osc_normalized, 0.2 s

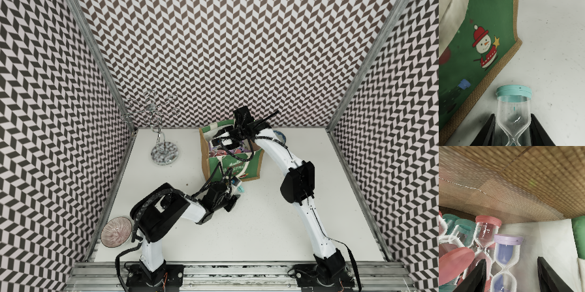R 497 78 163, 20 74 -64, 72 34 61, 51. L 313 2 21, 57 -60 -56, -73 -68 0, 38. Camera -112 62 883, 63 1 -77, 0 -100 -1

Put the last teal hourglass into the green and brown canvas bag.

[-0.002, -0.019, 0.023, -0.011, 0.012, -0.027, -0.12, -0.034, 0.033, 0.017, 0.021, 0.019, -0.007, 0.61]
